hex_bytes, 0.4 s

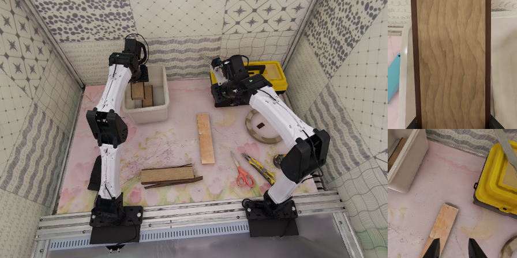R 93 647 574, -31 74 59, 89 1 45, 31. L -263 718 715, -14 84 52, 98 6 16, 60. Camera 920, 0 85 52, 100 0 0

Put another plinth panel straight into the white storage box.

800800800800800800A997098719B87607227C8CC3
